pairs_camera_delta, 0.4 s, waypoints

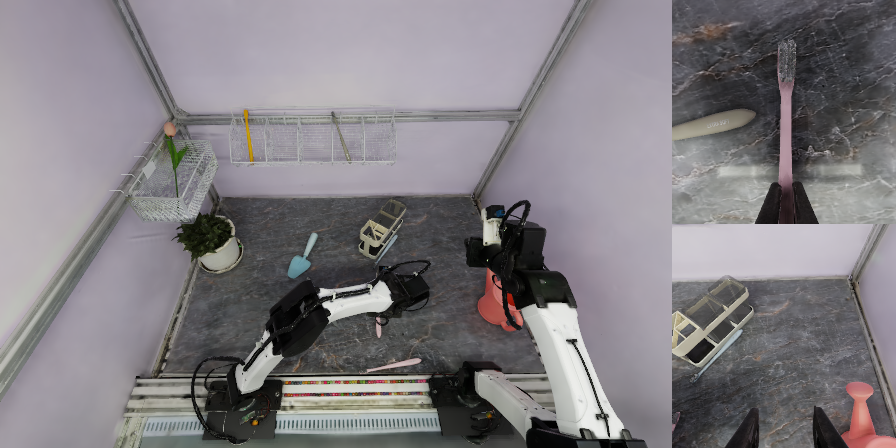R 366 49 726, 2 -26 97, 100 1 -2, 36. L 133 262 870, -6 33 94, 100 8 3, 9. Camera 884, 0 -63 -78

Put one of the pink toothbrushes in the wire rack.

R: position x=+0 y=+0 z=+0 rotation rx=-0.1 ry=+0.0 rz=+0.0 grip=+1 | L: position x=+11 y=-18 z=-16 rotation rx=+1.5 ry=+2.7 rz=-2.2 grip=-5
